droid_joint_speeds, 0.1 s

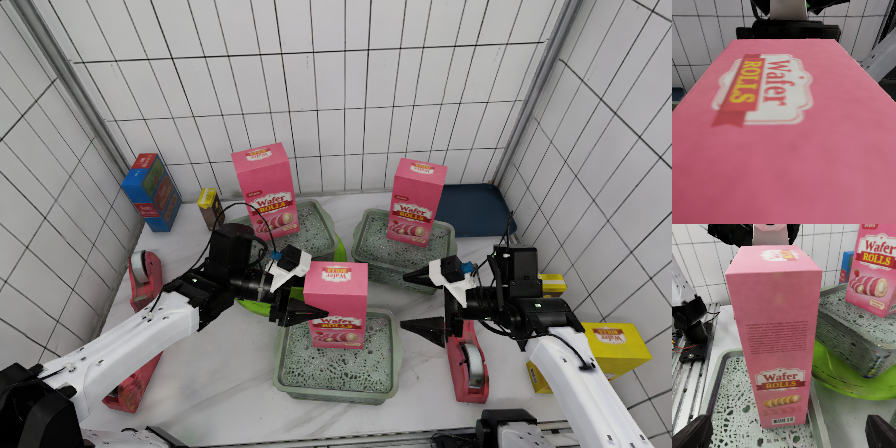R joints -2 54 43 -35 -73 -44, 207 -151 254, 23 95 -21, 97 -24 -2, 92. L joints -30 80 55 -8 64 29, 226 2 251, -14 -96 -23, -99 13 3, 61. Camera -94 -15 818, 66 -2 -75, -6 -100 -2

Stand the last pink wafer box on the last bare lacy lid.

[0.00, 0.00, 0.00, 0.00, 0.00, 0.00, 0.00, -0.01, 0.00, -0.03, 0.06, 0.01, -0.03, 0.00]
